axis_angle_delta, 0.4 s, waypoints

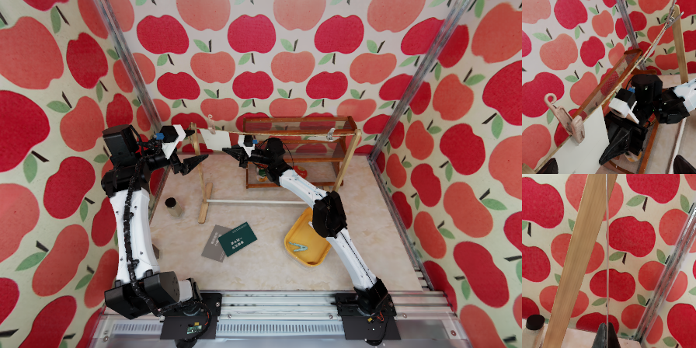R 462 200 318, 3 97 22, 95 -10 31, 2. L 334 252 461, 58 -81 -10, -77 -51 -39, 79. Camera -122 69 882, 64 0 -77, 0 -100 1

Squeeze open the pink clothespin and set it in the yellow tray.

right position: 1.2 -3.3 -1.1; rotation: -0.08 -1.00 0.04 8.2; gripper: 0.0
left position: 0.0 0.0 0.0; gripper: 8.0
